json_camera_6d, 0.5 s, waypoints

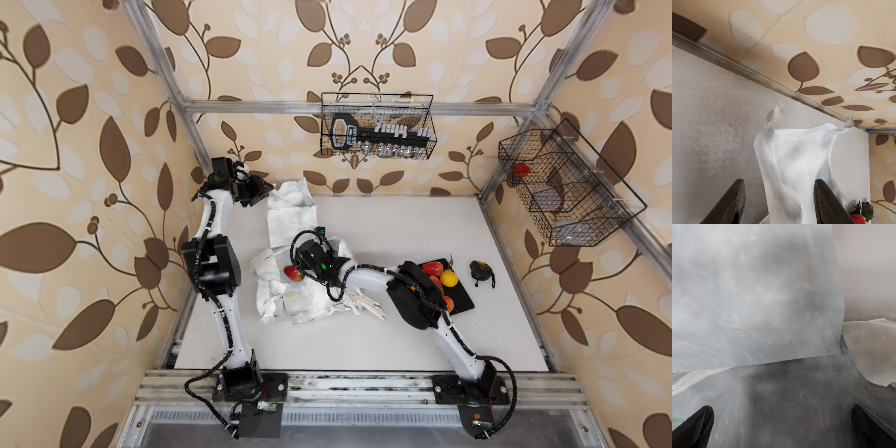R -92 105 1000, -32 -21 92, 93 9 35, 92. L -244 -115 975, 49 -11 86, 72 -51 -48, 44. Camera 890, 0 -62 -78
{"right": {"position": [-0.092, 0.105, 1.000], "rotation": [0.161, -0.973, -0.167, 0.933, 0.095, 0.346], "gripper": 0.092}, "left": {"position": [-0.244, -0.115, 0.975], "rotation": [-0.490, -0.855, 0.168, 0.719, -0.506, -0.477], "gripper": 0.044}}

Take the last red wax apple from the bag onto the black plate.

{"right": {"position": [-0.092, 0.105, 1.000], "rotation": [0.161, -0.973, -0.167, 0.933, 0.095, 0.346], "gripper": 0.092}, "left": {"position": [-0.235, -0.102, 0.997], "rotation": [-0.489, -0.847, 0.209, 0.735, -0.529, -0.423], "gripper": 0.028}}
